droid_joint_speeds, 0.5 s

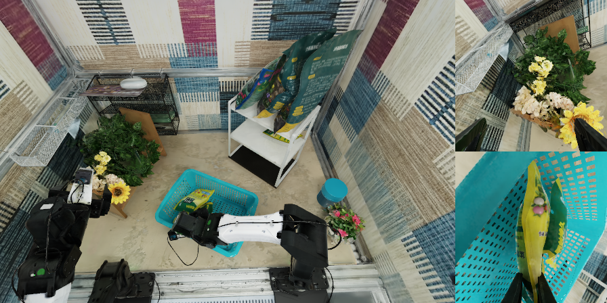R joints 73 99 64 -28 32 -44, 201 46 108, 61 22 -76, 72 25 64, 17. L joints 3 27 54 -42 -12 26, 213 351 350, 92 26 -28, 10 -87 -48, 94. Camera -105 -58 893, 62 -1 -78, -3 -100 -1

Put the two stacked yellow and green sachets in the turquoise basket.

[0.03, -0.05, 0.02, -0.07, 0.02, 0.04, 0.51, 0.00, 0.00, 0.00, 0.00, 0.00, 0.00, 0.00]
